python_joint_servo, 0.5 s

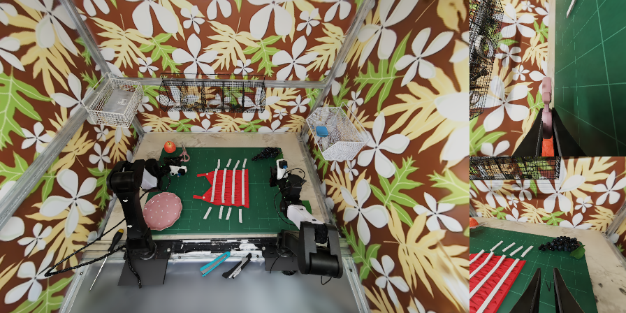R joints -7 66 15 39 -21 -4, 344 -283 156, 95 24 -21, 24 -97 0, 20. L joints 5 128 46 70 41 87, 478 235 58, 78 -60 -17, -24 -4 -97, 9. Camera -119 -60 880, 60 -3 -80, -2 -100 2
right.servo_j([-0.130, 1.156, 0.255, 0.687, -0.365, -0.078])
right.gripper.move(0.020)
left.servo_j([0.091, 2.232, 0.807, 1.226, 0.723, 1.522])
left.gripper.move(0.009)

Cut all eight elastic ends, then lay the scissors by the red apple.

right.gripper.move(0.019)
left.servo_j([0.069, 2.182, 0.842, 0.958, 0.661, 1.784])
left.gripper.move(0.032)
